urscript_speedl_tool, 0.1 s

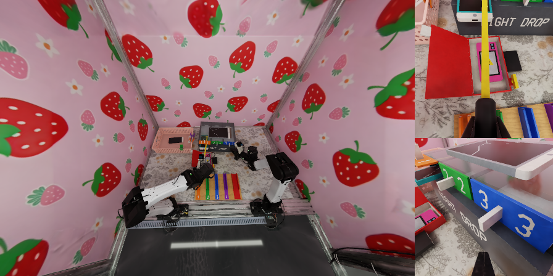R 201 809 535, -70 27 66, 70 9 71, 0. L -29 752 348, 11 70 70, 99 -6 -10, 20. Camera 893, 0 77 63, 100 0 0

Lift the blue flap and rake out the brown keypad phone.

speedl(in_tool([0.000, 0.000, 0.000, 0.00, 0.00, 0.00]), a=5) # right
rq_move(255) # right
speedl(in_tool([-0.054, -0.004, -0.046, -0.02, 0.05, 0.02]), a=5) # left
rq_move(255) # left
